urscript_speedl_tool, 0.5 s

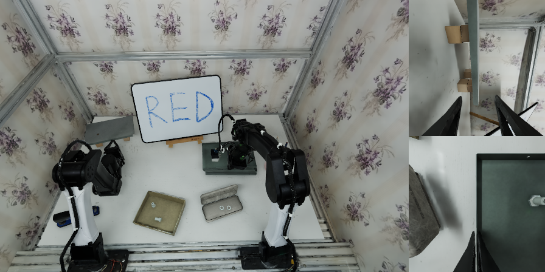R 113 783 490, -31 95 -1, -3 0 100, 2. L -432 797 618, -28 8 96, -2 -100 8, 50. Camera 863, 0 76 65, 100 0 0

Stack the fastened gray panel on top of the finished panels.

speedl(in_tool([0.001, -0.001, -0.001, 0.00, 0.00, 0.00]), a=5) # right
rq_move(255) # right
speedl(in_tool([0.000, 0.000, 0.000, 0.00, 0.00, 0.00]), a=5) # left
rq_move(117) # left
